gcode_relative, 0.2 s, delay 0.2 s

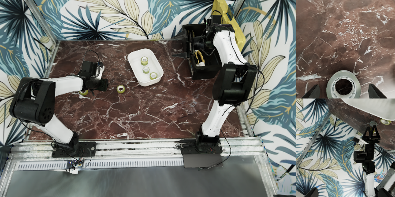R 403 -179 274, 19 91 -36, -84 -4 -55, 74. L 362 207 37, 52 -14 -84, -26 -97 0, 63. Camera -174 -34 842, 47 -2 -88, -3 -100 1

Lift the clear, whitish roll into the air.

T1 G91 G1 X0.0 Y0.0 Z0.0 A0.0 B0.0 C0.0 S74.1
T2 G91 G1 X-0.4 Y0.7 Z-2.3 A0.0 B0.1 C0.0 S64.2
